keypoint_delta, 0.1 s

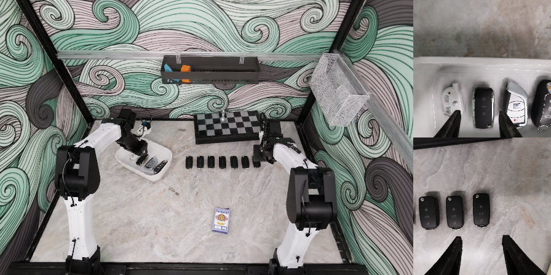R 239 787 569, 0 88 48, 100 0 0, 45. L -296 825 618, 14 96 26, 89 -1 -46, 43. Camera 887, 0 76 65, 100 0 0

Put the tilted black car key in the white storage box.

R500500500496500500505500500 L497457475496499506504498502
